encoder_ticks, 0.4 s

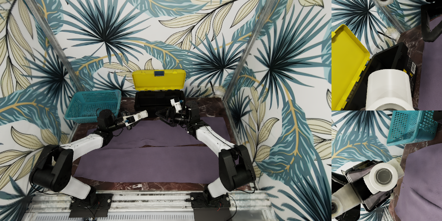R joints 18 88 58 12 -53 57, 358 -47 257, 30 94 -19, 24 -27 -93, 73. L joints -17 89 46 36 42 45, 380 67 234, 50 -86 -10, -70 -33 -63, 37. Camera -120 -61 891, 63 -2 -77, -1 -100 1
2252,3045,2704,2183,1449,2691,73,1853,3059,2569,2452,2530,2562,37

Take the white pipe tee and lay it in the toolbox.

2257,3051,2709,2185,1454,2692,75,1853,3060,2568,2463,2534,2560,31
